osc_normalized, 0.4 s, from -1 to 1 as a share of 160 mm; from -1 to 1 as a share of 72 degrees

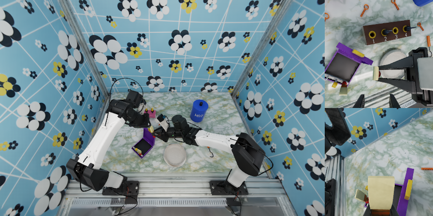R 258 117 182, 17 91 -38, 88 -31 -36, 19. L 263 151 265, 23 -38 -90, -17 -92 35, 30. Camera -116 65 884, 62 0 -78, 0 -100 -1

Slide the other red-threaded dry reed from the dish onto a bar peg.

[0.002, 0.000, -0.002, 0.000, 0.005, 0.007, 1.00, 0.005, 0.000, -0.002, 0.002, -0.002, 0.001, 0.34]
